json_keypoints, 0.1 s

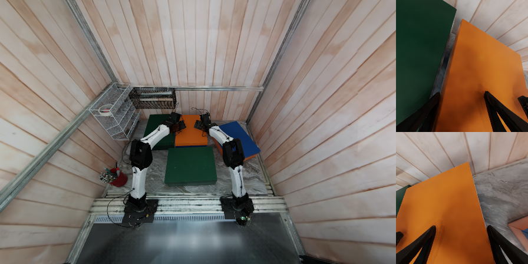R 563 -85 138, 71 21 -67, -9 -92 -38, 91. L 548 97 140, 66 -11 -75, 24 -90 35, 75. Camera -118 -50 874, 64 -1 -77, -1 -100 0
{"right": {"points": [477.7, -110.0, 217.9, 568.2, -34.2, 158.7, 558.3, -136.1, 116.5]}, "left": {"points": [469.8, 110.3, 229.8, 560.1, 53.7, 157.1, 536.9, 139.4, 123.5]}}

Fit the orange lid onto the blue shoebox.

{"right": {"points": [480.0, -90.4, 213.1, 563.6, -3.0, 159.7, 563.2, -102.5, 111.1]}, "left": {"points": [477.2, 84.9, 225.1, 563.4, 16.2, 158.2, 547.4, 100.0, 117.9]}}
